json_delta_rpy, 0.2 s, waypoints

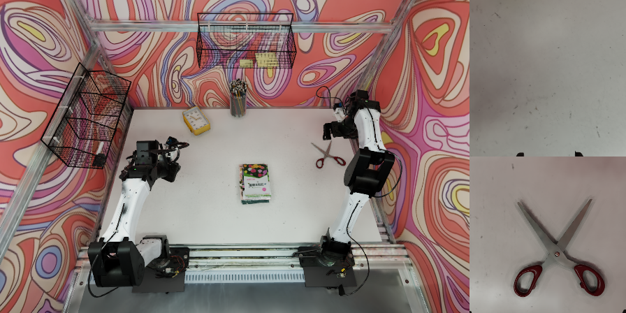R 447 -393 146, 25 5 -97, 9 -100 -3, 93. L 295 261 166, 57 -26 -78, -42 -91 0, 29. Camera -192 39 985, 54 -1 -84, -1 -100 0

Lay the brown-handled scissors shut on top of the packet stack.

{"right": {"position": {"x": -6.1, "y": -6.8, "z": -24.3}, "rotation": {"roll": -0.8, "pitch": 4.1, "yaw": 2.0}, "grip": 1.00}, "left": {"position": {"x": 0.8, "y": 0.4, "z": 0.3}, "rotation": {"roll": 0.0, "pitch": 0.2, "yaw": -0.3}}}
